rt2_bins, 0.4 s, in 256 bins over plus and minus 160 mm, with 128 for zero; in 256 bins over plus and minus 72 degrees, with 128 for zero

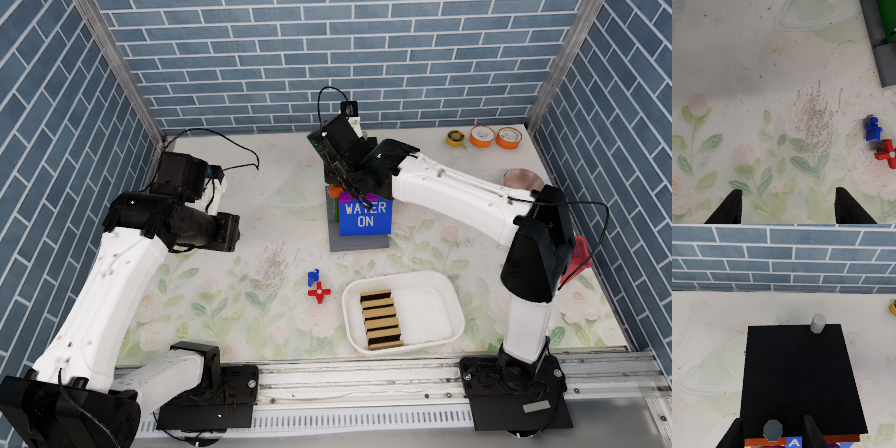R 394 7 253, 81 3 -58, 4 -100 -1, 35. L 237 263 215, 46 -9 -89, -18 -98 1, 60. Camera -179 35 836, 57 0 -82, -3 -100 -2

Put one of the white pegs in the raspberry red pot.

0 132 131 119 129 127 128 162 128 128 128 128 128 128 90
